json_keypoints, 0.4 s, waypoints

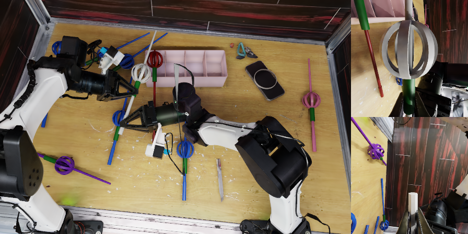R 276 132 169, -21 98 -5, -9 3 100, 11. L 370 116 181, 4 -88 -47, -20 -47 86, 15. Camera 1 6 846, 40 -2 -92, 0 -100 2
{"right": {"points": [301.5, 15.1, 175.0, 277.3, 131.8, 154.0, 274.6, 132.7, 184.7]}, "left": {"points": [365.3, 222.0, 237.2, 366.8, 108.1, 195.7, 373.8, 124.4, 165.7]}}

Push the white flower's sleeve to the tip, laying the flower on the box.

{"right": {"points": [262.5, 25.7, 170.0, 236.8, 142.2, 150.2, 234.5, 143.0, 178.7]}, "left": {"points": [404.9, 212.3, 237.2, 406.2, 98.8, 194.6, 412.0, 114.7, 165.6]}}
